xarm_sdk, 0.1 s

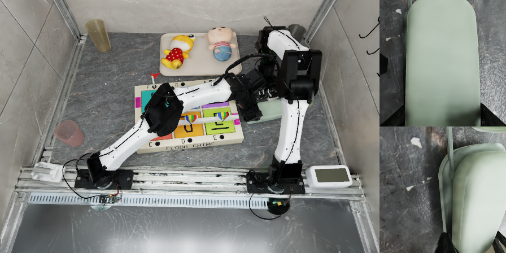R 360 -294 54, -37 -8 -92, -91 -19 38, 0. L 288 -254 40, 10 -52 -85, -98 -20 1, 71. Camera -197 -1 840, 45 1 -89, 2 -100 1
right.set_servo_cartesian([360.4, -293.8, 54.2, 157.7, -0.1, -78.3])
right.set_gripper_position(0)
left.set_servo_cartesian([288.4, -254.0, 39.7, 179.4, -32.3, -78.1])
left.set_gripper_position(658)

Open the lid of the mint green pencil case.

right.set_servo_cartesian([360.8, -294.1, 55.2, 157.9, 0.0, -78.4])
left.set_servo_cartesian([287.8, -252.3, 39.8, 179.5, -31.8, -78.0])
left.set_gripper_position(285)
